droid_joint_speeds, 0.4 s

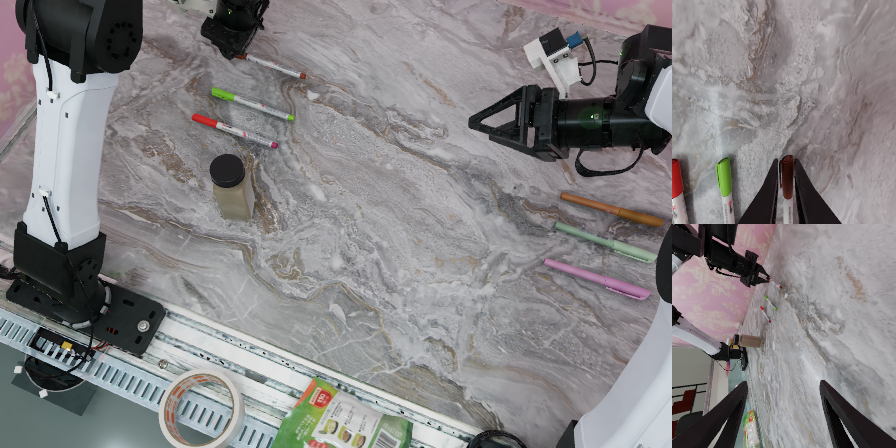R joints 7 117 84 -48 -61 -17, 378 -103 119, -5 87 -48, 47 -41 -78, 72. L joints -5 131 103 -61 -18 -94, 443 317 31, 5 31 -95, 100 0 5, 14. Camera -84 -78 703, 40 16 -90, 38 -93 0

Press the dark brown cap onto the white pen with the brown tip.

[0.00, 0.00, 0.00, 0.00, 0.00, 0.02, 0.20, 0.00, 0.00, 0.00, -0.01, 0.00, 0.01, 1.00]
